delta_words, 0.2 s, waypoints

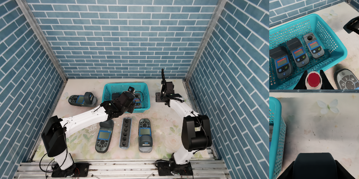R 207 759 573, -3 77 64, 100 0 4, 64. L -17 697 478, 30 64 71, 91 3 -41, 24. Camera 890, 1 76 64, 100 -1 0

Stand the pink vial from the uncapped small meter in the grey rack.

R right 0 tipaway 0 close 11 L left 20 down 21 near 65 tipnear 3 cw 4 tipleft 4 close 11
